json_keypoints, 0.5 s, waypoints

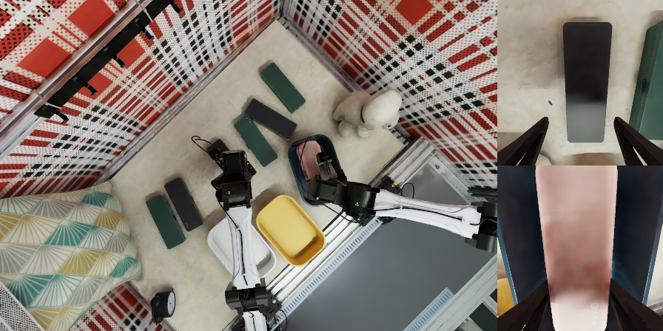R 210 -207 65, 24 -11 -97, -44 -90 0, 74. L 440 1 61, 25 -3 -97, -11 -99 0, 87. Camera 400 -42 882, 2 -2 -100, -69 -72 0
{"right": {"points": [181.5, -193.6, 180.9, 230.5, -164.6, 65.2, 189.1, -249.3, 64.9]}, "left": {"points": [409.8, 4.9, 176.6, 434.3, -51.8, 60.6, 445.7, 54.6, 60.4]}}

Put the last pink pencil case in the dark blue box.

{"right": {"points": [181.4, -193.4, 180.9, 226.6, -171.6, 65.1, 192.5, -241.6, 64.8]}, "left": {"points": [418.7, -3.1, 138.7, 442.9, -60.7, 23.1, 455.1, 45.7, 22.2]}}
